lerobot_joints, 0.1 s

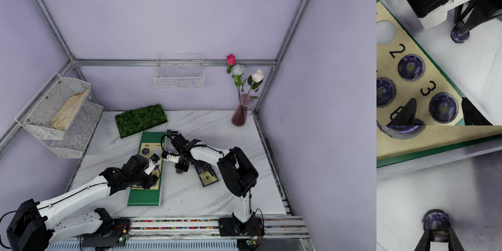R joints 41 109 73 -39 -9 -34, 285 -18 44, 9 29 -95, 97 -25 1, 22. L joints -42 64 37 -30 -1 0, 212 113 101, 42 -37 -83, -67 -74 -1, 57. Camera -126 -59 897, 63 -1 -77, -1 -100 0
{"right_j1.pos": 41.0, "right_j2.pos": 108.5, "right_j3.pos": 72.7, "right_j4.pos": -38.6, "right_j5.pos": -8.8, "right_j6.pos": -33.9, "right_grip.pos": 23, "left_j1.pos": -42.2, "left_j2.pos": 63.8, "left_j3.pos": 37.2, "left_j4.pos": -29.5, "left_j5.pos": -0.8, "left_j6.pos": 0.3, "left_grip.pos": 60}

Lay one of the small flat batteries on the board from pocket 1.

{"right_j1.pos": 41.3, "right_j2.pos": 109.8, "right_j3.pos": 72.2, "right_j4.pos": -38.0, "right_j5.pos": -8.7, "right_j6.pos": -33.7, "right_grip.pos": 18, "left_j1.pos": -42.2, "left_j2.pos": 63.8, "left_j3.pos": 37.2, "left_j4.pos": -29.5, "left_j5.pos": -0.8, "left_j6.pos": 0.3, "left_grip.pos": 61}
